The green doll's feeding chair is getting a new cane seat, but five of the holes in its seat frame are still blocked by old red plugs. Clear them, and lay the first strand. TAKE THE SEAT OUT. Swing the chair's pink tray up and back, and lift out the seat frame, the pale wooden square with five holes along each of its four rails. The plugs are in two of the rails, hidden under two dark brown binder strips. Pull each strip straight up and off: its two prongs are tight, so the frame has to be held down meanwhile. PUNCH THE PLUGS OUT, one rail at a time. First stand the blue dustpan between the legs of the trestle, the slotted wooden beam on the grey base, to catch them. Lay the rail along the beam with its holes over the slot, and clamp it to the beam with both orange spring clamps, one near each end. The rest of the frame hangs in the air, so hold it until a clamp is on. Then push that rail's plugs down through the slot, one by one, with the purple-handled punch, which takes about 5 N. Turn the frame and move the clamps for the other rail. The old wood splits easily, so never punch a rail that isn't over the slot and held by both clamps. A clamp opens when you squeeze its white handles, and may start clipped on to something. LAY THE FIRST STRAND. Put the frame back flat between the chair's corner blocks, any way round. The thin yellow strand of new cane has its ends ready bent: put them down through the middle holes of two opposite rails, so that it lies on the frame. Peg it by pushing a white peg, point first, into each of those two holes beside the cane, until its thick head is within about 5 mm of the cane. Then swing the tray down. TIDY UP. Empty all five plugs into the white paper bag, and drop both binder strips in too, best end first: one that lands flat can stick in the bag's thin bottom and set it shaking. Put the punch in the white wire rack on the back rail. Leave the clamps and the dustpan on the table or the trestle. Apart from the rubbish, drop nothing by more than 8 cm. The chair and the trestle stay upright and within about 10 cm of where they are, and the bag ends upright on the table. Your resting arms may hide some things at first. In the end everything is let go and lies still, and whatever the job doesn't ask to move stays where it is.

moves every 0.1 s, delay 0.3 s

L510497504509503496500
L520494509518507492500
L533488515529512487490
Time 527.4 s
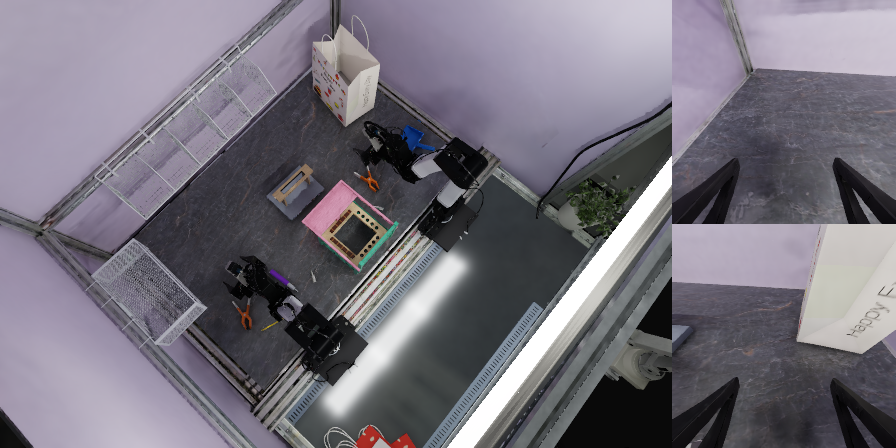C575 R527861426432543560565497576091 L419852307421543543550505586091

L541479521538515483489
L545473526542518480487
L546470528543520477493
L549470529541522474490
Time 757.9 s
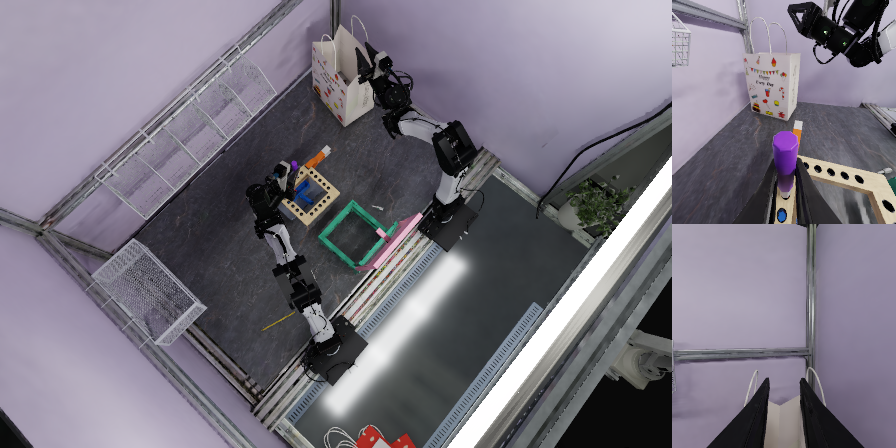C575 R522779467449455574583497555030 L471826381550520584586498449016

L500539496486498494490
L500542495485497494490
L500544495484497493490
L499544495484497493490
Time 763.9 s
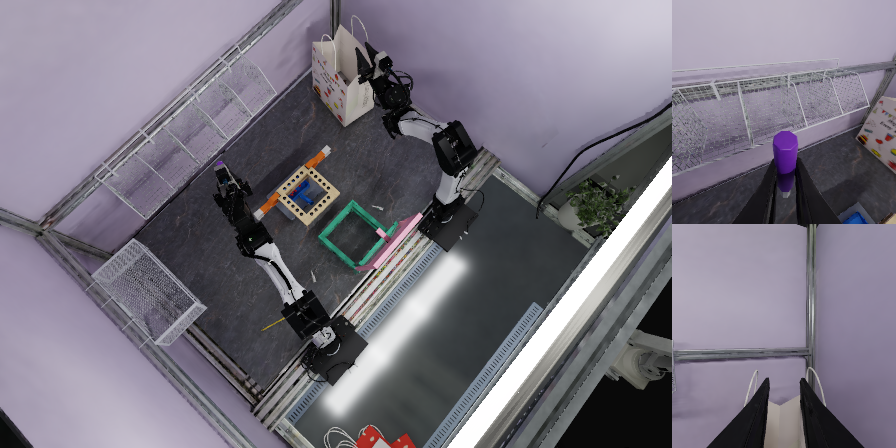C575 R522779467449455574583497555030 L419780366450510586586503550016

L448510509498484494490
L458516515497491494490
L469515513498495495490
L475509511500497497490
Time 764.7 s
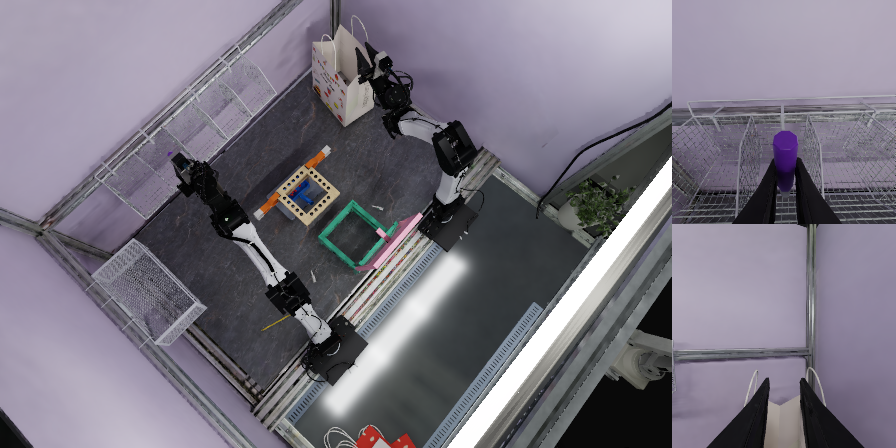C575 R522779467449455574583497555030 L392776373427508567568502574016

L481509508
L484504504501498499490
L491498499
L496494497
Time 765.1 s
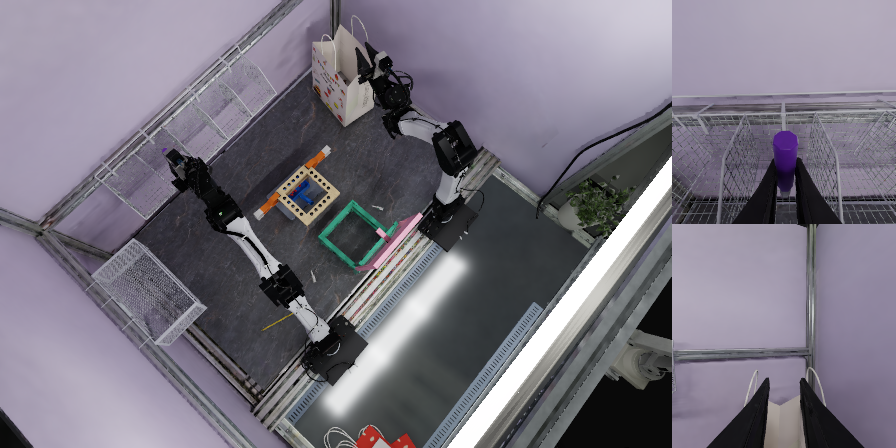C575 R522779467449455574583497555030 L386782378426508567567502574016

L498493495
L498494495
L498493495
L498493495
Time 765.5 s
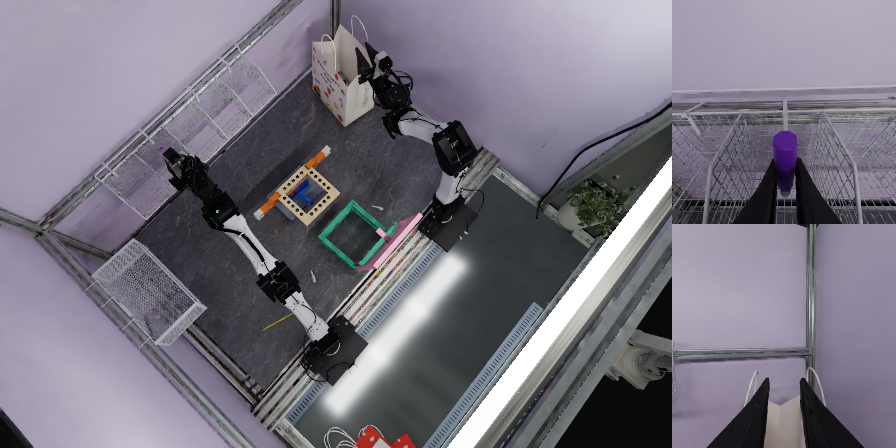C575 R522779467449455574583497555030 L384783379426509566567502575016

L498493495
L498494496
L499497498
L500498499
hold
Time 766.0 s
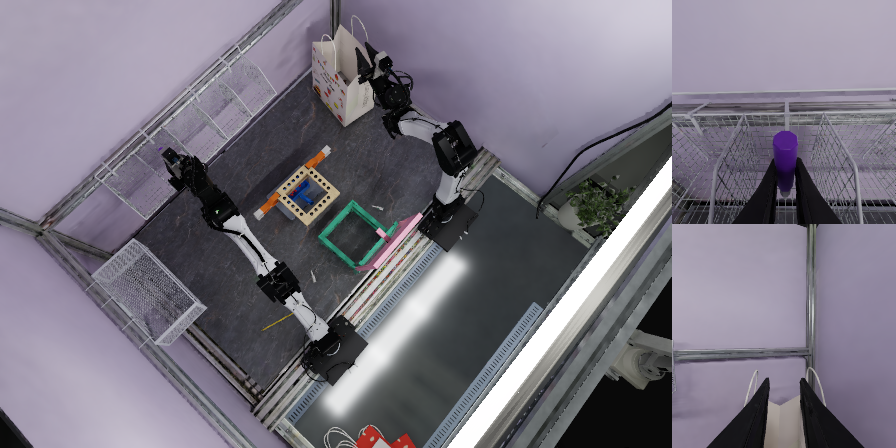C575 R522779467449455574583497555030 L384782378425509566566502575016

hold
hold
L499502501
L498504503
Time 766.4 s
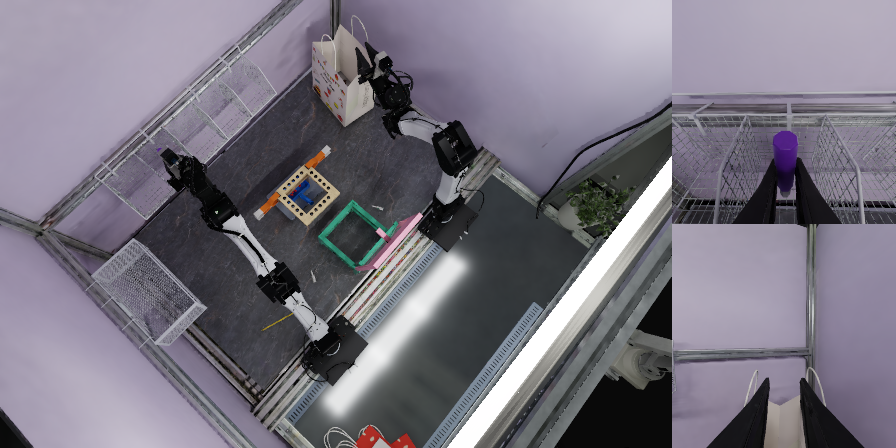C575 R522779467449455574583497555030 L383782378425509566566501575016

L498505503
L497508504
L496512505
L496512505
L497514504
L497515504
L497514504
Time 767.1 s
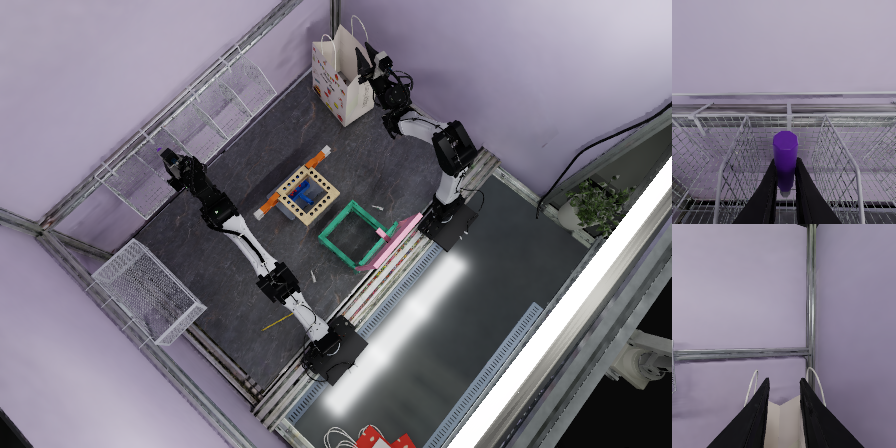C575 R522779467449455574583497555030 L383782378425509566566501575016

L498514503
L498511502
L499511502
L500506501
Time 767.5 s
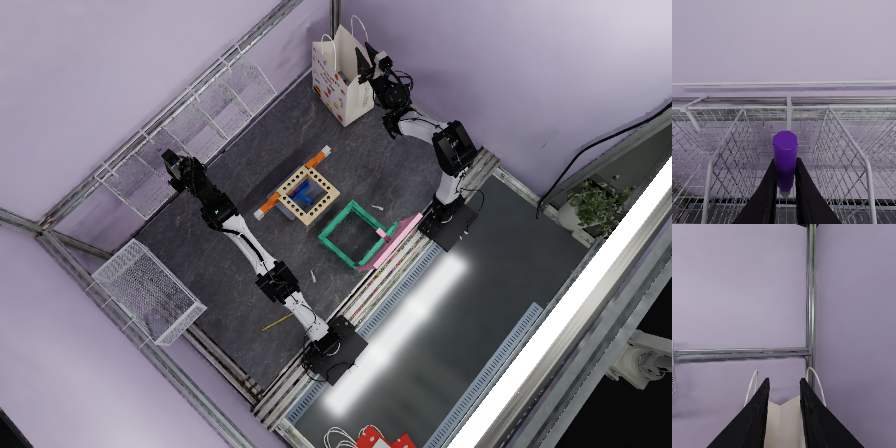C575 R522779467449455574583497555030 L383785379425510566566501575016

hold
hold
L500498499
L500498499
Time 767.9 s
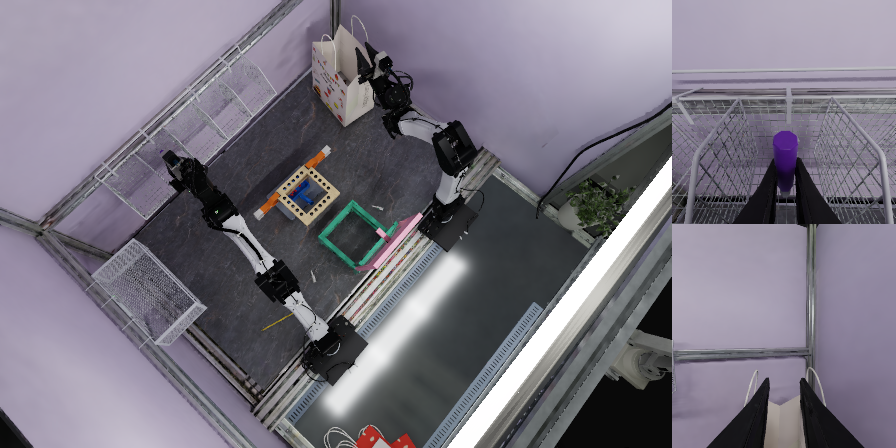C575 R522779467449455574583497555030 L382788379425510566566501575016

L501498499
L501498499
L501498498
L501499498
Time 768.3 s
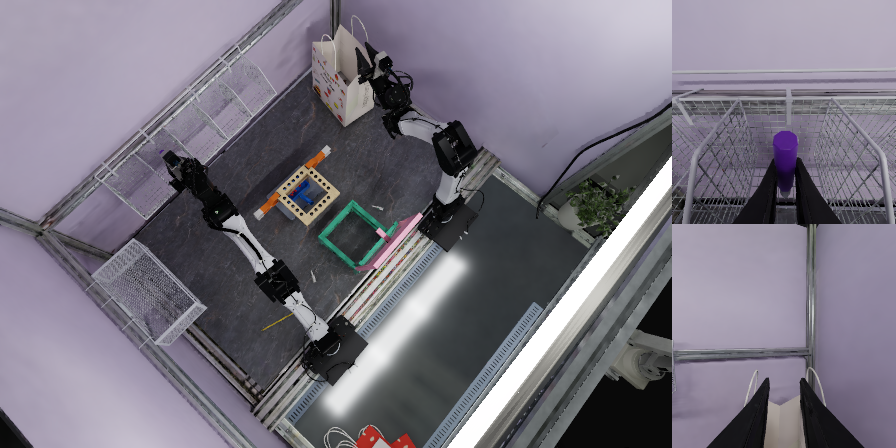C575 R522779467449455574583497555030 L382788380425508566566501575016

L501499498
L501499498
hold
hold
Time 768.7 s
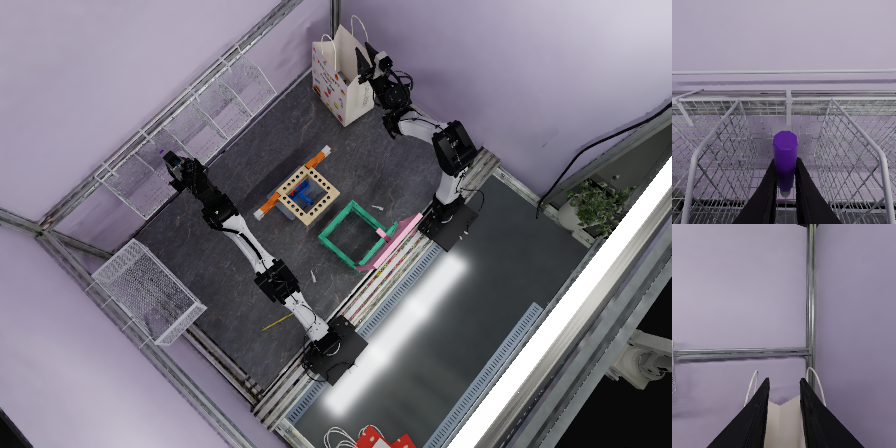C575 R522779467449455574583497555030 L382788379425508566566501575016

hold
hold
R508498488 L500499499500500499515
R515496475 L500499500500500500515
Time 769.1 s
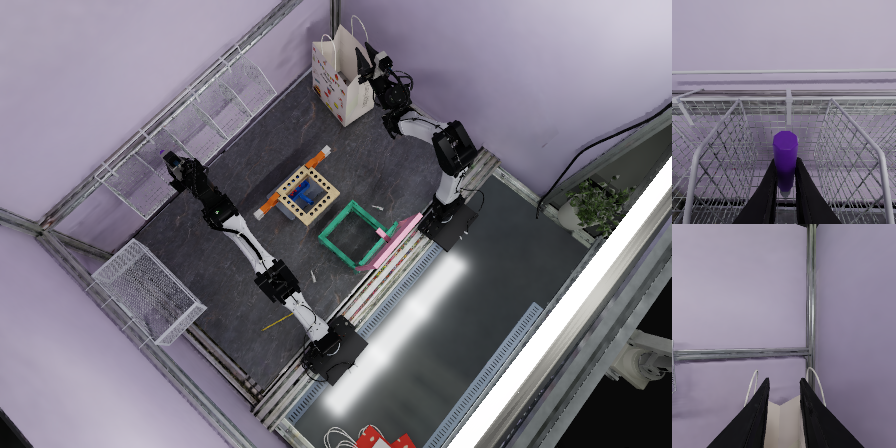C575 R522779467449455574583497555030 L382788379425508566566501575016

R518506460504499490500 L500499500500500500513
R517509451509498481500 L500497500
R504524454515495470505 L504494499
R490538461518492462505 L508490498
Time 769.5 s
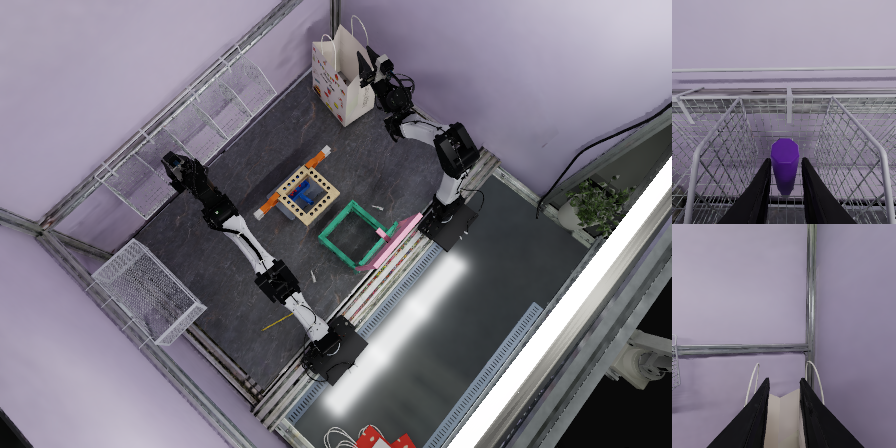C575 R526782460447458574583494555030 L382789379425510566566501575029

R480550467522489457506 L510487496
R478557467524487455500 L512485494
R480556465528484458506 L514485493
R480555462530481460500 L516488492
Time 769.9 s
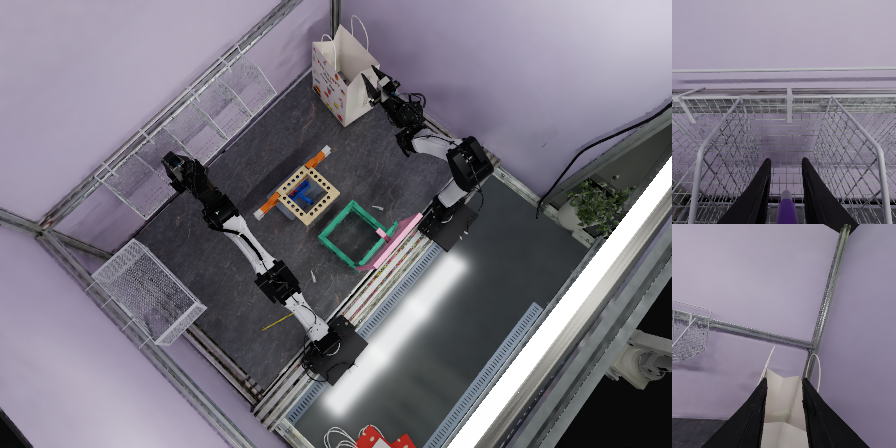C575 R525791449432468565573464558036 L383787378425510566566501575029

R480556460533478464506 L517490490
R479561460534475465500 L518490488
R478568458535472469506 L524489484
R479569456535469473500 L530488480
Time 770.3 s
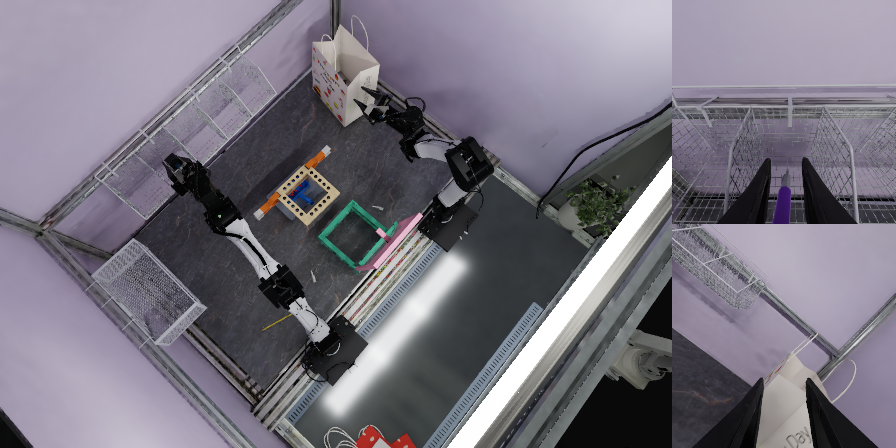C575 R518805439412485546540426554043 L387782374425510566566501575029

R480569454536467479505 L535488477502501502500
R482567453536465484500 L537485477503501504500
R486556458532468490500 L538490473500504510500
R487543461529470496500 L539498470496507515500
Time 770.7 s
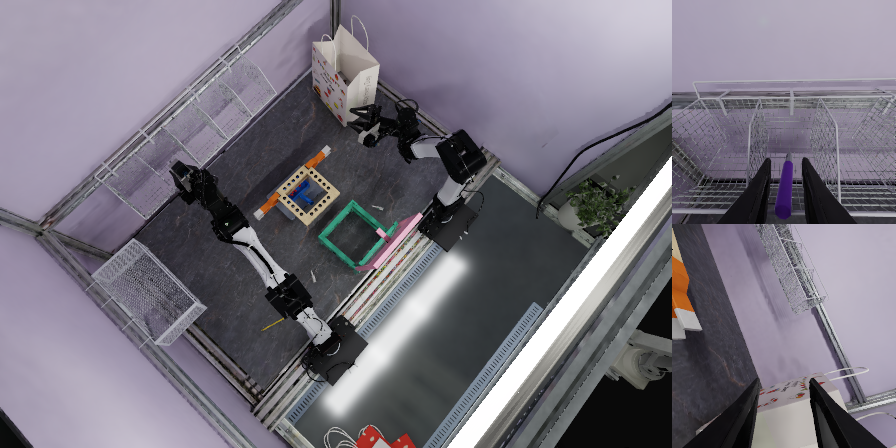C575 R510825429402504519503406534050 L395781365425514565566502575029

R490523472523477501500 L544513467489513524500
R493513481517483502500 L548519467484519533500
R497505488511489503500 L550524468481523539500
R498500492507493502500 L549522469481525543500
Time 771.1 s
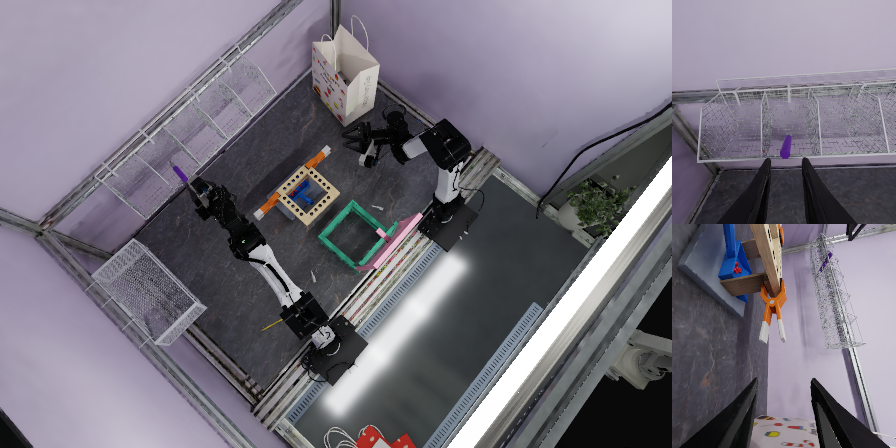C575 R504842417401514491486401506051 L410785351429511570571515569029

R499501495504496501500 L548524477482527546506
R499500496502497501500 L546528483483529547506
R499501497501497501500 L540537492485531548507
R499501497 L536545498486532548505
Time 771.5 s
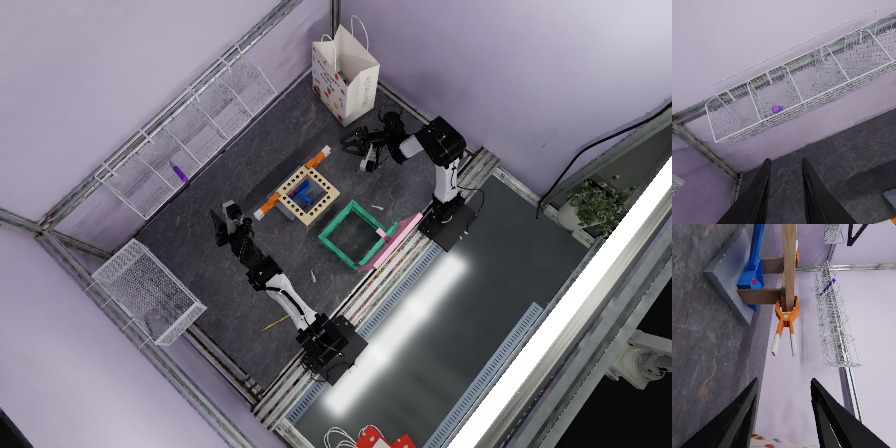C575 R504843415402513487487401499051 L423799336444506583573551546033

R499501498 L530553506488534548508
L525562512489535548506
L521567515491536547509
L521567514493536547507
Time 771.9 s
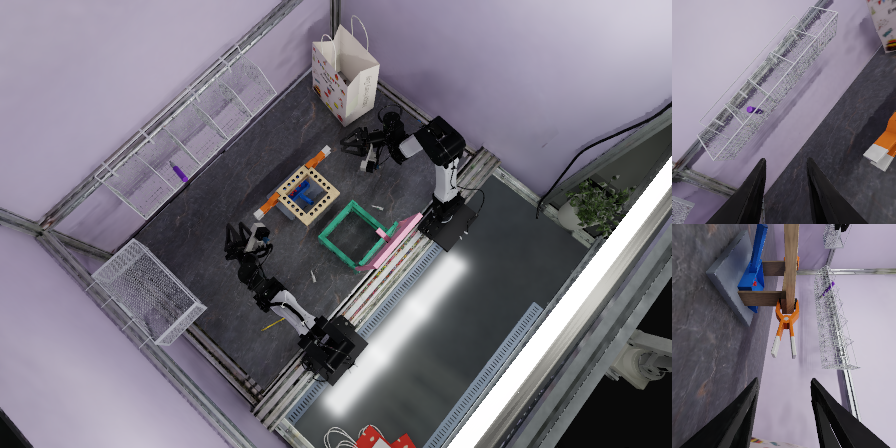C575 R503843414402512485488401498051 L430814331465502593558579520041

L520556512495533543507
L517544512498529539500
L512527509500522531500
L510522506500516522500
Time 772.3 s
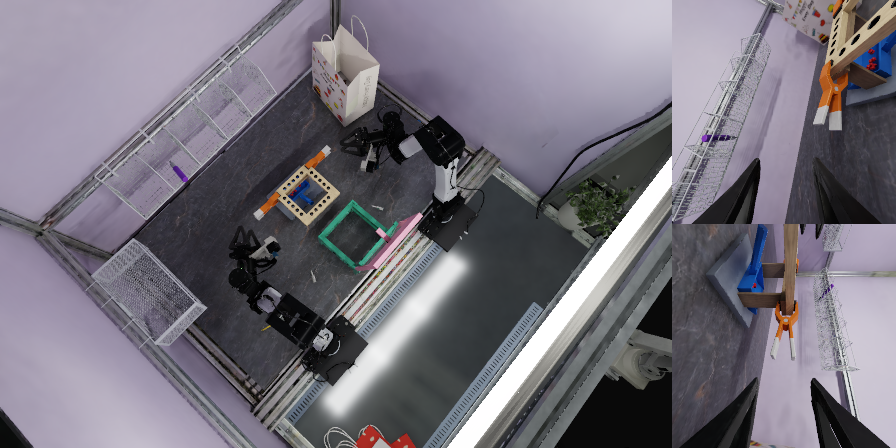C575 R503842414402512484488401497051 L431839334495507600529596495052

L507518503500511512500
L505517501499507505500
L503517501498504500500
L502516501498503498500
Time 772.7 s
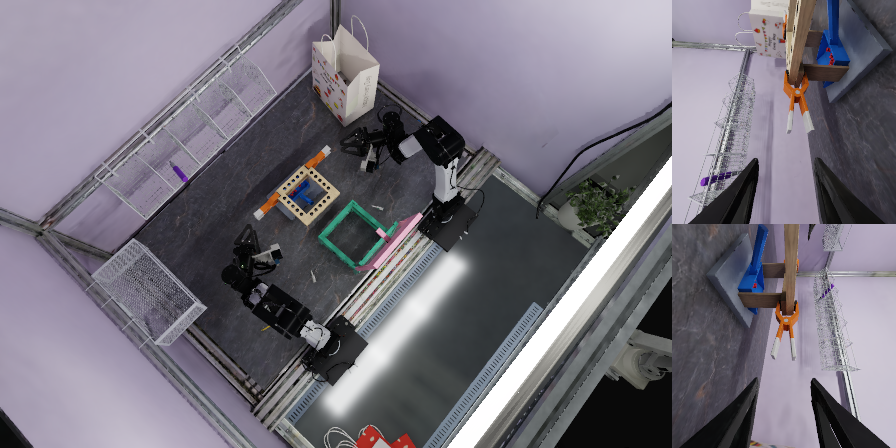C575 R503843414402512484488401497052 L433842336510505599500600495053

L501516501497502497500
L501516501497502497500
L501514501498502497500
L501509501499501498500
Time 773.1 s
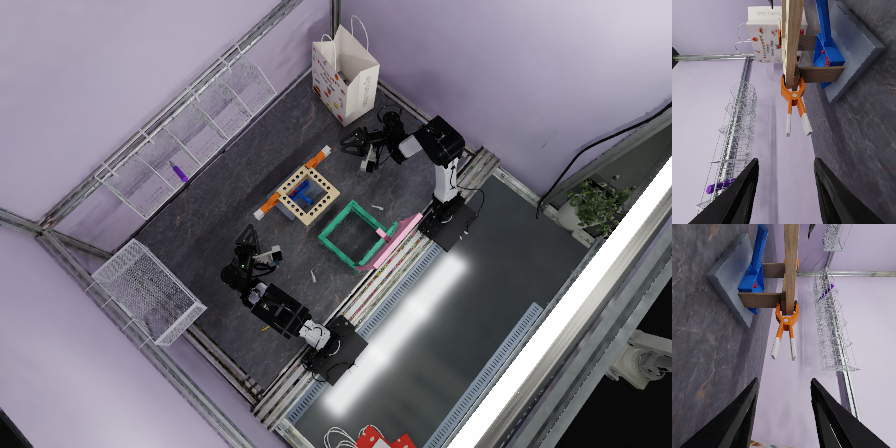C575 R503843414402512484488401497051 L433843336512505599497600495053

L500503501
hold
L500498501
hold
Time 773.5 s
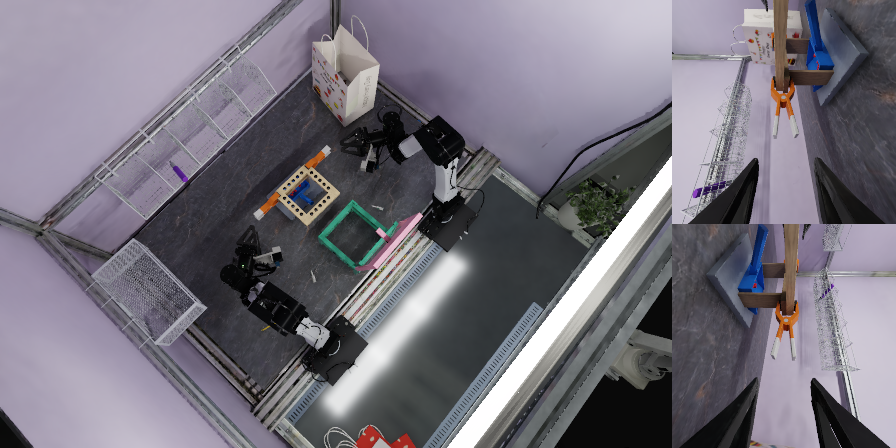C575 R503843414402512484488401497051 L433847336514507599500600493053

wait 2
R493501499500501501500
R486502497500502503500
R480503496499503505500
R479501497498504506500
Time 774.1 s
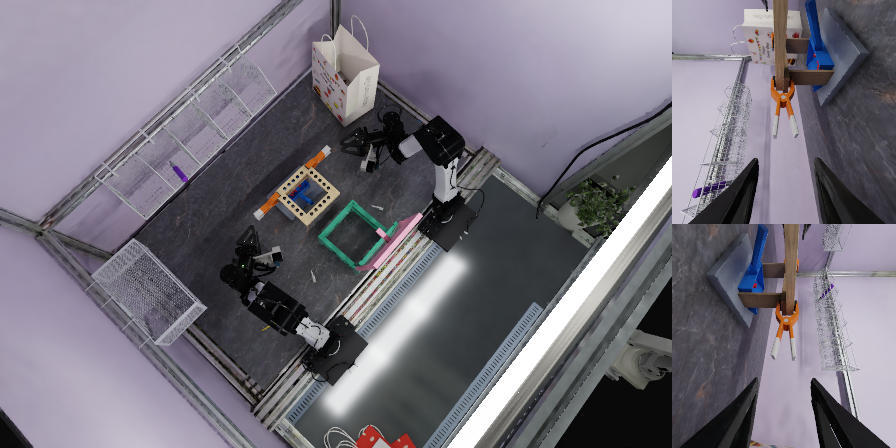C575 R503843414402512484488401497052 L433847336514507599499600493053

R480496500499505506500
R482492501500505507500
R484492502500504506500
R487495503499504504500
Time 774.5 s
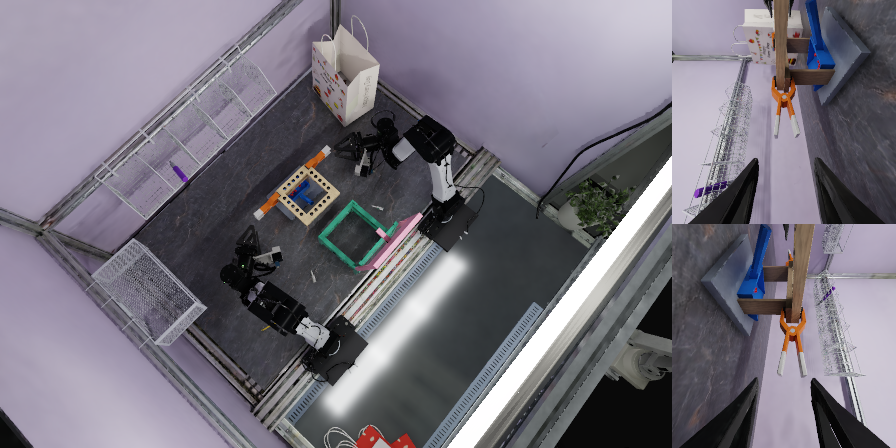C575 R496846411402509483491400498052 L433846336514507599499600493053

R488496503498503502500
R489495503499503501500
R492497503499503501500
R496500503498503500500
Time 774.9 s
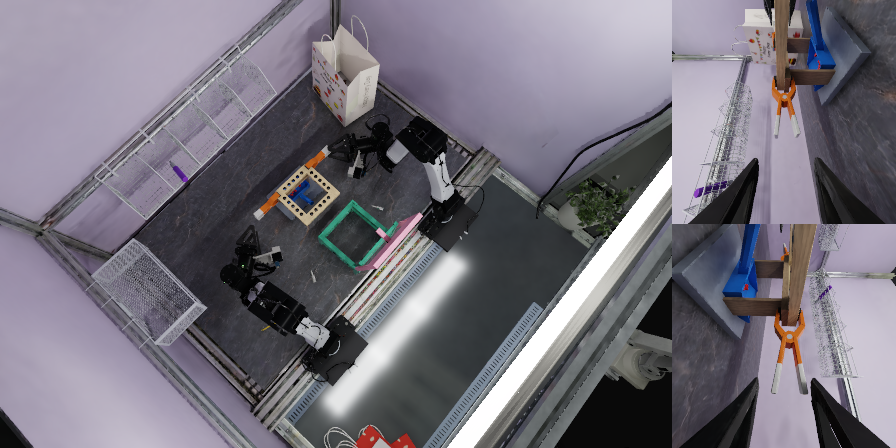C575 R491844410401504485496400497052 L433846336514507599499600493053

R499503503497502499500
R500502503498502499500
R500501503
R500501503
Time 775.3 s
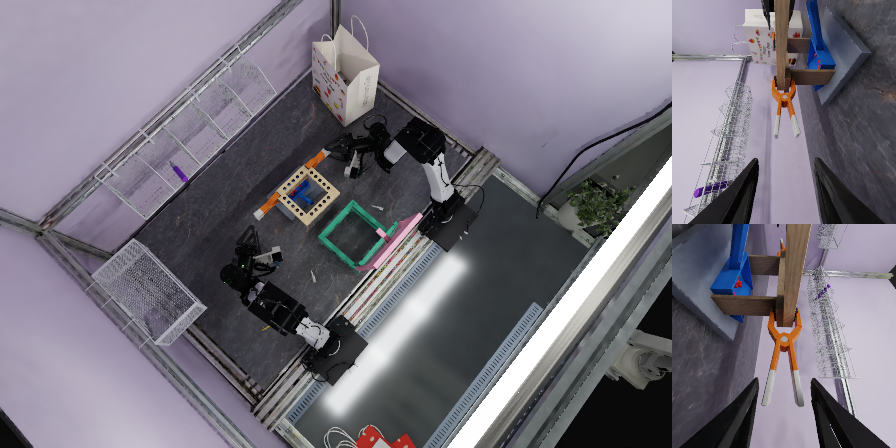C575 R490843410401504486497400497052 L433846336514507599499600493053

R500501502
hold
hold
hold
R501501500499500500460
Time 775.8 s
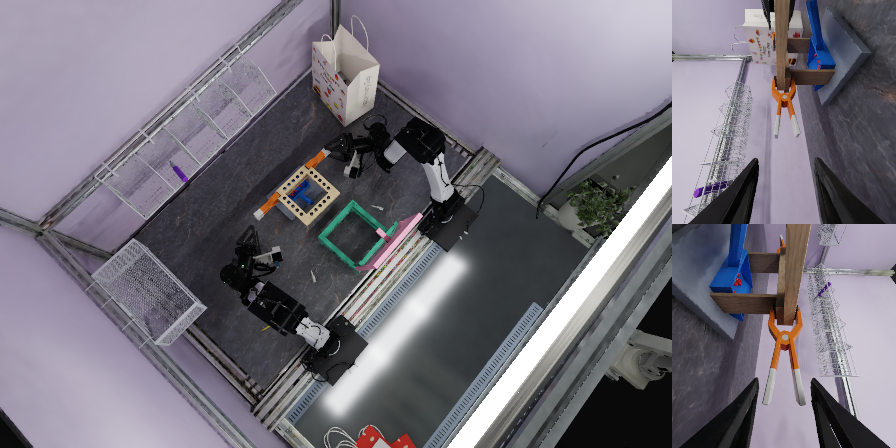C575 R490843411401504487496400498052 L433846336514507599499600493053

R501500500500500500460
R501500500500500500467
R501500499500500500483
R501500500500500500484
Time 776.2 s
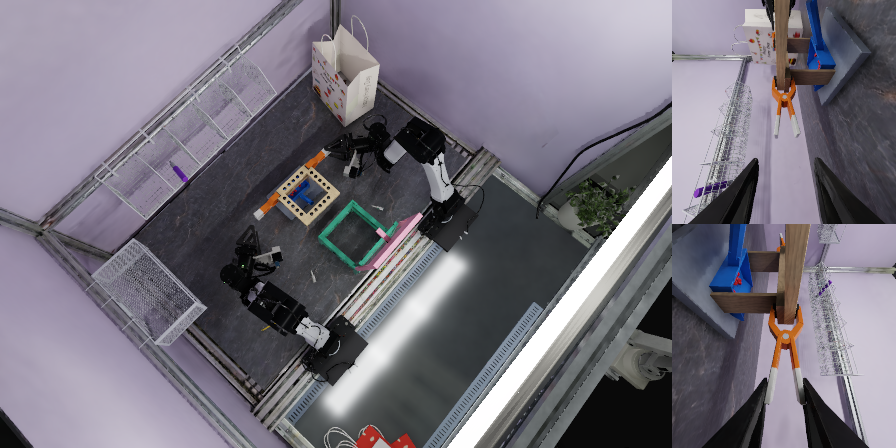C575 R490844411401504487496400499018 L433846336514507599499600493053

R501500500500500500484
R509500508
R517500516
R523501521496501499490
R526503523493502497490
R521506515481505493490
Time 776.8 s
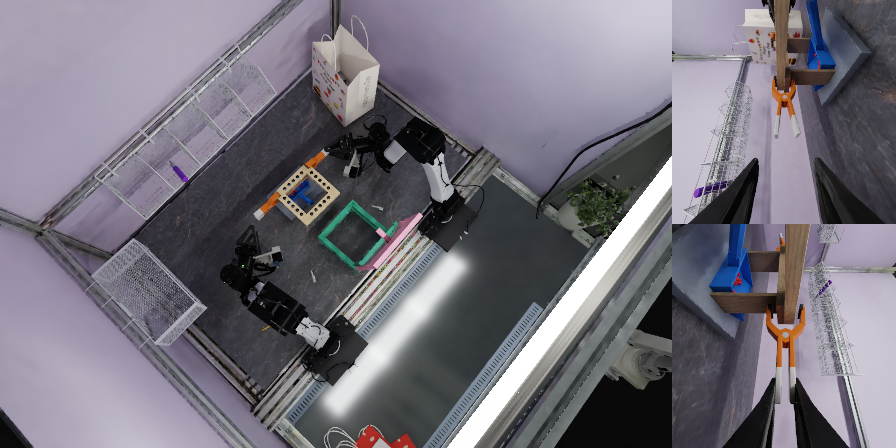C575 R491844413401504488496400499018 L433846336514507599499600493053

R515510508471509489490
R512509506463512487490
R509506509460515486490
R509508512458517485490
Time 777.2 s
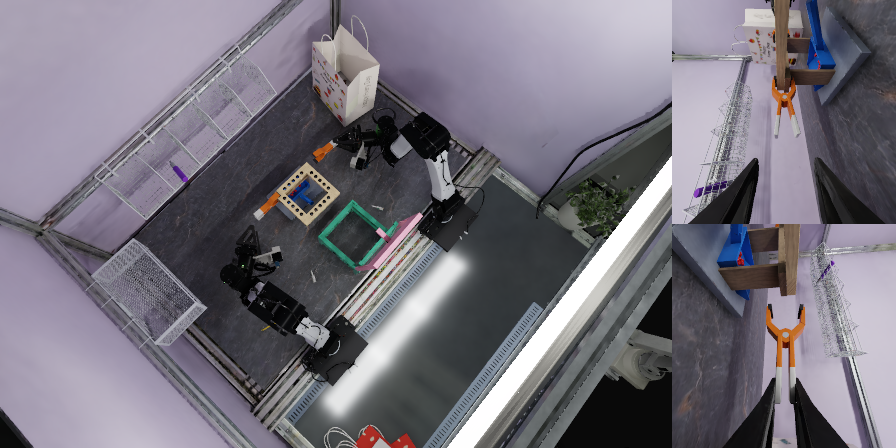C575 R499848421401509494490402514018 L433846336514507599499600493053

R510513512456518484490
R512517511454518483490
R513519510453518483490
R513517511453519483490
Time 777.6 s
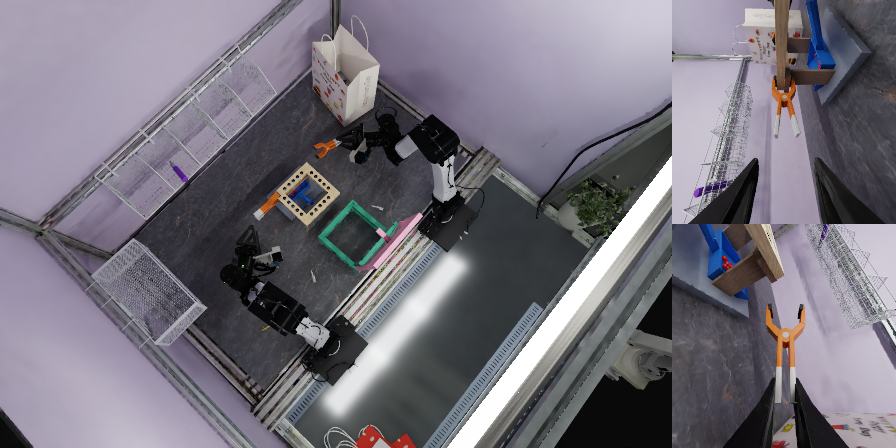C575 R502851424402521504484416552018 L433846336514507599499600493053

R511513512455519483490
R512511513455519484490
R513511511455519484490
R513516507460517485490
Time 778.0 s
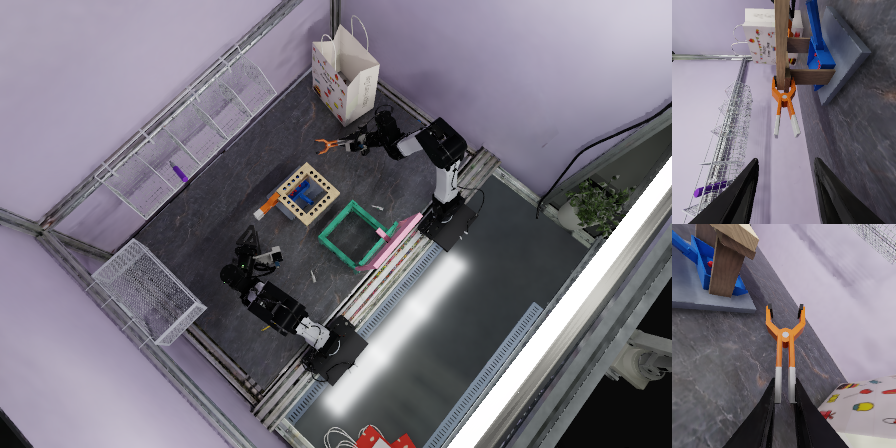C575 R505860426409540507485450586018 L433846336514507599499600493053

R512519504465514487490
R509522500476509491490
R506524499484505495490
R504522498491502497490
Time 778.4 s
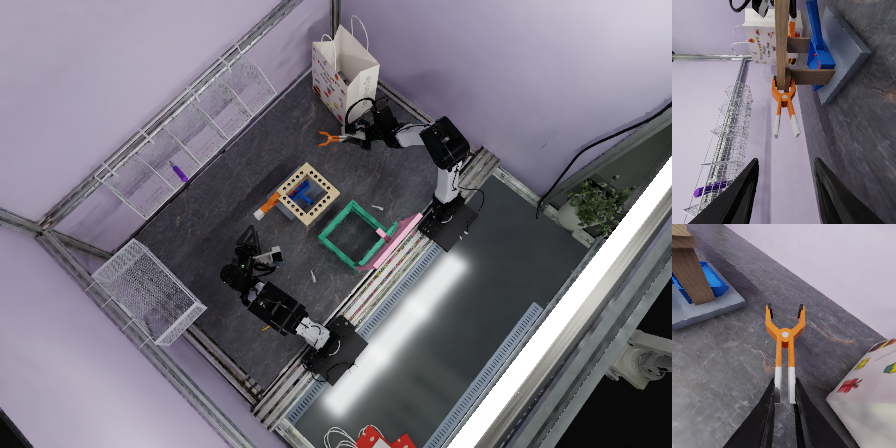C575 R509865429416554505497488599018 L433846336514507599499600493053

R501516499496501500490
R500511501
R499509501
R500506501
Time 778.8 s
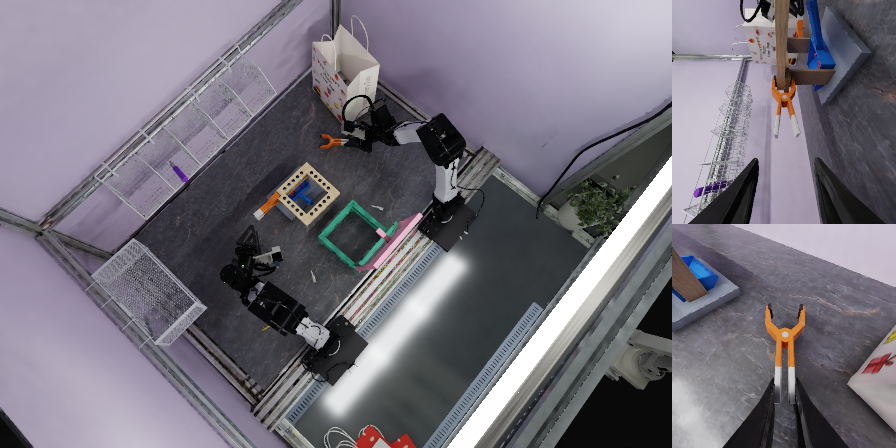C575 R511873428420560501502502600018 L433846336514507599499600493053

R500502501
hold
R499498501
hold
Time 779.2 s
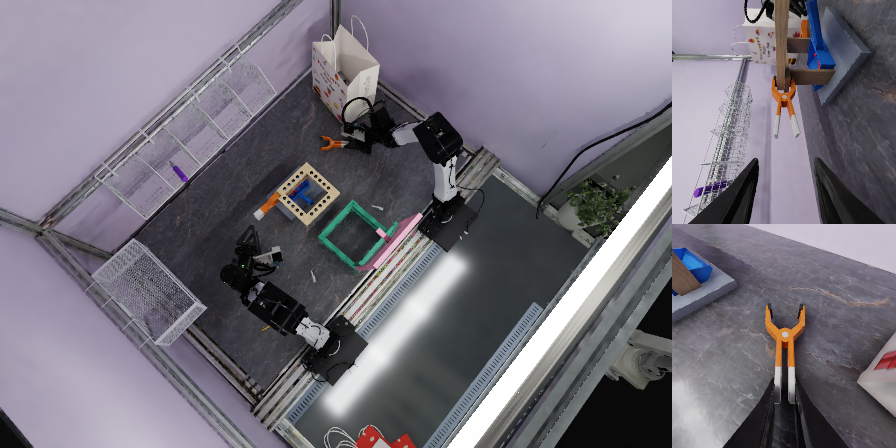C575 R511876428420559501503502600018 L433846336514507599499600493053

hold
hold
hold
hold
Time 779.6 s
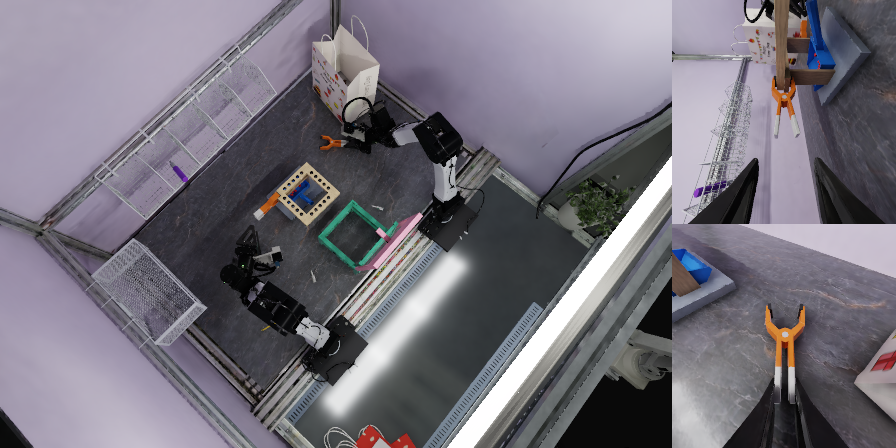C575 R511875429419559502503501600018 L433846336514507599499600493053

hold
hold
hold
hold
